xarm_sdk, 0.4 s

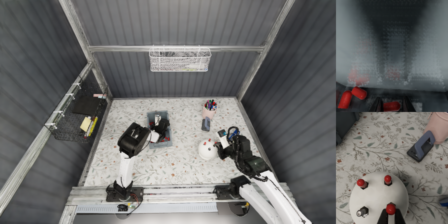R 217 -223 155, 70 31 -64, 44 -90 4, 9. L 471 135 16, 84 16 -51, 18 -98 -1, 30. Camera -139 62 887, 64 0 -77, -2 -100 -1
right.set_servo_cartesian([216.5, -223.0, 154.7, 176.5, -50.0, 28.5])
right.set_gripper_position(73)
left.set_servo_cartesian([471.0, 135.4, 15.6, -178.7, -59.2, 9.2])
left.set_gripper_position(259)

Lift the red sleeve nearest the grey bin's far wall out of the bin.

right.set_servo_cartesian([216.9, -224.3, 150.2, 176.5, -49.9, 28.5])
right.set_gripper_position(37)
left.set_servo_cartesian([470.8, 134.8, 15.5, -178.9, -59.4, 9.5])
left.set_gripper_position(133)
